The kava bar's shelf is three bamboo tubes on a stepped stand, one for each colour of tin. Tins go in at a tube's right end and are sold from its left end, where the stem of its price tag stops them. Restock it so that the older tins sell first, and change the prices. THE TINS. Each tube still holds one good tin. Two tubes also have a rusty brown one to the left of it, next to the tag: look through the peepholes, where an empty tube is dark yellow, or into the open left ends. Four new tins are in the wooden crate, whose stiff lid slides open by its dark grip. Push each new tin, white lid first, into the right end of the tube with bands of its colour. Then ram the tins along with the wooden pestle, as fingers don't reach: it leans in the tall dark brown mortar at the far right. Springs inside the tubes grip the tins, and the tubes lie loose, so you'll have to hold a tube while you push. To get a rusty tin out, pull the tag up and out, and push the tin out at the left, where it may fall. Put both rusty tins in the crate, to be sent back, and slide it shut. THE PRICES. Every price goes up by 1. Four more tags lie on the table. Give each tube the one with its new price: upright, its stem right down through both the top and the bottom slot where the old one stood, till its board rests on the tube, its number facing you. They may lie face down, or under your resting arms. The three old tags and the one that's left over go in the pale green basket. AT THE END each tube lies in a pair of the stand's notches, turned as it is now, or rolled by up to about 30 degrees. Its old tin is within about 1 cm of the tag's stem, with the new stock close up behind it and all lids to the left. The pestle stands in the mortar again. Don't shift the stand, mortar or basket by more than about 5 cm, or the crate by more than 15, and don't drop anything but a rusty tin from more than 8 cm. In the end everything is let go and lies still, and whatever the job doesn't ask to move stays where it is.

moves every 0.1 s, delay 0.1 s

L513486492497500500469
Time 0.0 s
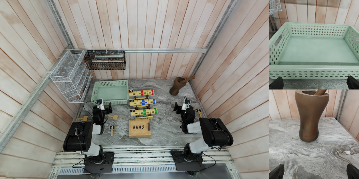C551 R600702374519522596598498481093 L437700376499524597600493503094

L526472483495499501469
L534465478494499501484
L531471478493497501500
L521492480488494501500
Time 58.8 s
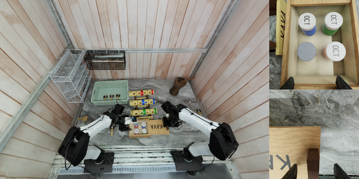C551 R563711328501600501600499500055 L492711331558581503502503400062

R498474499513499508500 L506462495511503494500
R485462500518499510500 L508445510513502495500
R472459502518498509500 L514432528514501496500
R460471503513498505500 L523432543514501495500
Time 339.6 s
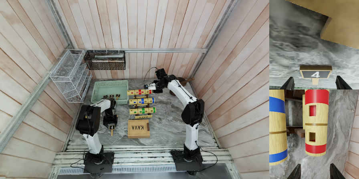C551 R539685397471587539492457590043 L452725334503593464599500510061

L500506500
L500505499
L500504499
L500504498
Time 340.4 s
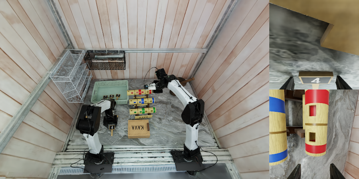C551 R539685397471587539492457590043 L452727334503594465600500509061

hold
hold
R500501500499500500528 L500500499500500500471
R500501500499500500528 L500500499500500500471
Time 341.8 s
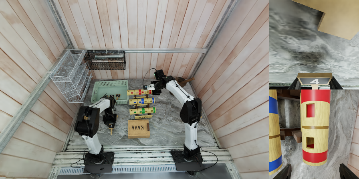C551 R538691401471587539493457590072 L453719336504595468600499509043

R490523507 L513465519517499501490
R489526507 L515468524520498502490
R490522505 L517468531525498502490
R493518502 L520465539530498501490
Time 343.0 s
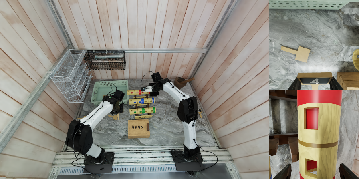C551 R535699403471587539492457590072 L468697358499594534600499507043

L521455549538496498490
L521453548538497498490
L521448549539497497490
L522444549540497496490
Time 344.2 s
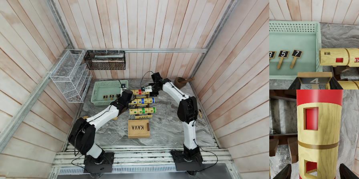C551 R535699403471587539492457590072 L481681385496551586600497507043

L512461518521499496490
L513463517520499496490
L512465515518500496490
L512466514517500496490
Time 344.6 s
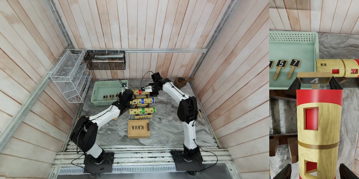C551 R535699403471587539492457590072 L482678389495542591600497507043

L511465512517500495490
L511466512517499495490
L510468511516499495490
L509470508514500495490
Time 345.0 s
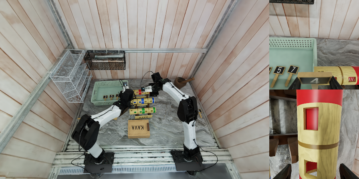C551 R535699403471587539492457590072 L484675392495535594600497506043

L508471506512500495490
L507472504511500495490
L507473504510500495490
L507473503510500495490
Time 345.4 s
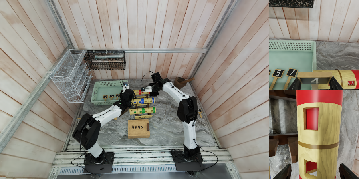C551 R535699403471587539492457590072 L484675392495533594600497506043

L507474503510500495490
L506475503509500495490
L504479503508500496490
L502483503506500497490
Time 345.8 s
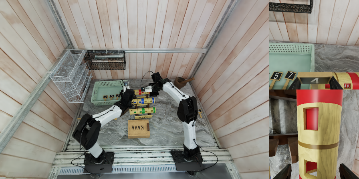C551 R535699403471587539492457590072 L486672393496529596600495506043

L502487502504500498490
L501490501502500498490
L501493500
L501494500
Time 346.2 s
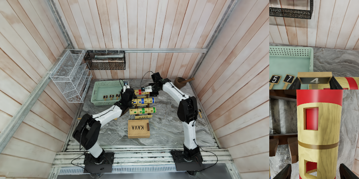C551 R535699403471587539492457590072 L486669393496526597600493506043

L500497500
L500498499
hold
hold
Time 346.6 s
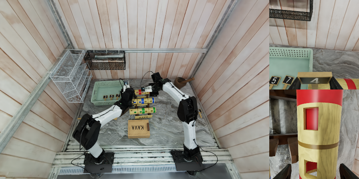C551 R535699403471587539492457590072 L486668394496525597600492506043

hold
R501499501499500500462 L499501502500500501490
R502499501499500500462 L499503505
R502498502500500500481 L499504507
R502500500499500500489 L498506509500499502490
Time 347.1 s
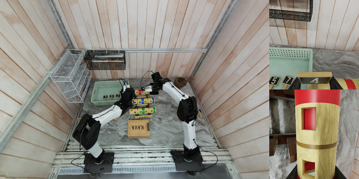C551 R535699404471588539492458590046 L486668394496525597600492506043

R501499501500500500489 L500510509
R500499500500500500489 L500514510499500503490
L500517509498499503490
L499514508499499503490
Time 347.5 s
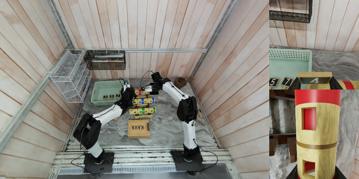C551 R535699404471588538492458590046 L487668395497524597600492506043

L498511507
L498509506
L497509506
L497510506
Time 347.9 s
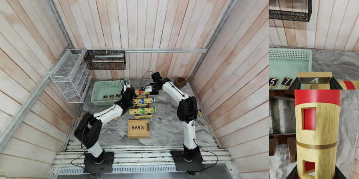C551 R535699404471588538492458590046 L487669395497524597600492505043

L497509505
L497506503
L498502501
hold
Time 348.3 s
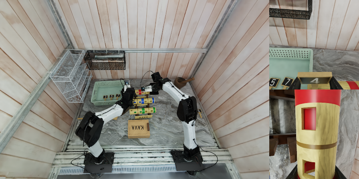C551 R535699404471588538492458590046 L487671396496525597600494506043

hold
L500502500
L500502499
L500502499
L500502499
L500502499
L500502500
L500502500
L500504500499500501490
L499506500
L500509500498500501490
L500512501497500502490
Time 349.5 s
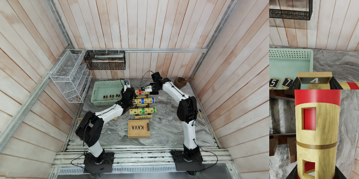C551 R535699404471588538492458590046 L487671397495525597600494506043

L500515501496500502490
L500516501496500502490
L500517502496500502490
L500519502495500502490
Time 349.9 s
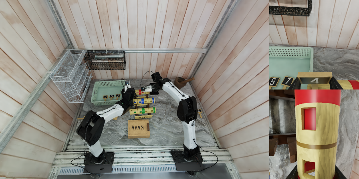C551 R535699404471588538492458590046 L487674397495526596600496507043

L500521503495500502490
L501523502494501503490
L502526502493501503490
L502530502492501504490
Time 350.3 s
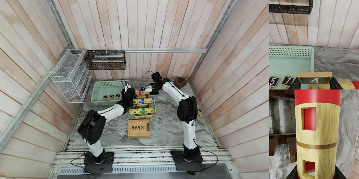C551 R535699404471588538492458590046 L487675398494526596600496508043

L502530502492501504490
L502533502491501504490
L503536502490502505490
L503539502490502505490
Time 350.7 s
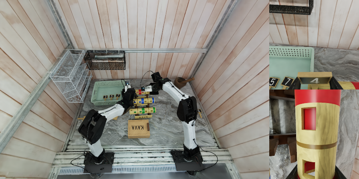C551 R535699404472588538493458591046 L487675398493526596600496508043

L503542501489502506490
L502544501488502506490
L502545501487502507490
L502545500487502507490
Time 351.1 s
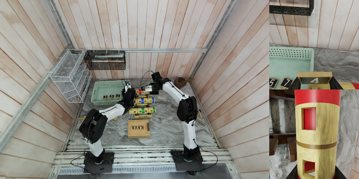C551 R535699404472588539494458590046 L487675399492524597599495509043

L501545499487502507490
R500501498 L501545498487503507490
R500501498 L501545498486503507490
R499501498 L501545498486503507490
R499501498 L501545498486503507490
R499501498 L501545498486503507490
R500501498 L501545498486503507490
R500501498 L501545498486503507490
R500501498 L501545498487503507490
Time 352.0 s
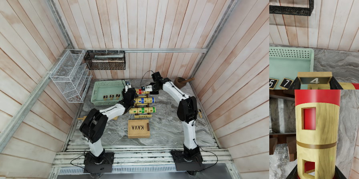C551 R535699405472587540494457590046 L487675400492524597599495509043

R499501497 L501545498487503507490
R499501497 L501545498487503507490
R500501498 L501545498486503507490
R500501498 L500500500500500500490
R500501497
R500501497
R499501497 L500502500
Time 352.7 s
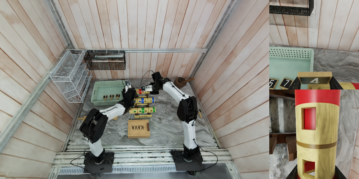C551 R536699405472587540493457590046 L487675399492524597599495509043

R499501497 L500502500
R499501497 L501502500499502501490
R499501498 L501502500499503502490
R499501498 L501502499499503502490
L501502499
hold
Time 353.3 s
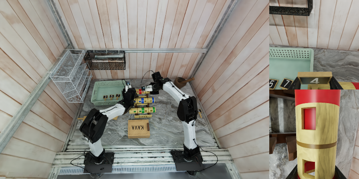C551 R536699405472587540493457590046 L488675400493524597600496508043

L500502499
L500504499
L500506500498501501490
L500508500
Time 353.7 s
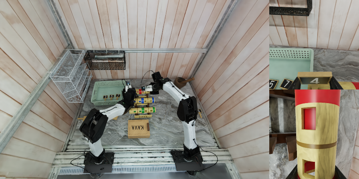C551 R536699405472587540493457590046 L488675400493524597600497508043

L500510500497501501490
L500512500497501502490
L500515501496501502490
L501517501496501502490
L501519501495501502490
L501521501495501503490
L501524501494501503490
L501526502494501503490
L501528502493501503490
L502531502493501504490
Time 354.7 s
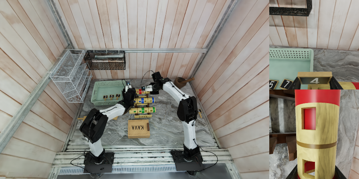C551 R536699405472587540494457590046 L488675400493524597600497508043

L502533502492501504490
L502535502492501504490
L502538502491501504490
L502541503490501505490
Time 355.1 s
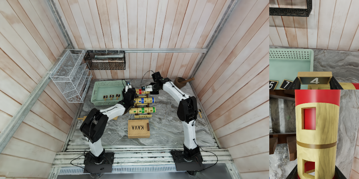C551 R536699405472587539494458590046 L488675400493523597600497508043

L502544503490501505490
L503545503489501506490
L503545502488502506490
L503545501487502506490
